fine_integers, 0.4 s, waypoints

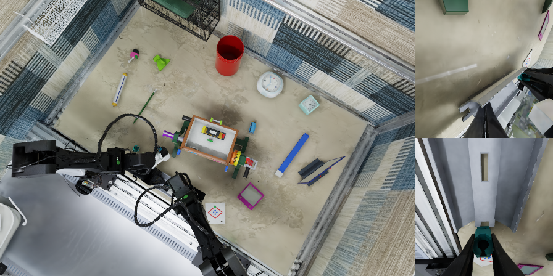R 107 -95 28, 0 -1 -100, 100 0 0, 28. L 108 48 20, 0 -66 -75, 1 -75 66, 0. Camera 163 -126 1189, 16 9 -98, 53 -85 0
10727,-9460,2755,22141,22251,-118,2772,10834,4824,1972,24236,79,-22,0

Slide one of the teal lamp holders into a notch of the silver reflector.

11019,-8843,2781,22225,22330,141,0,10677,5067,1688,24416,153,-69,0
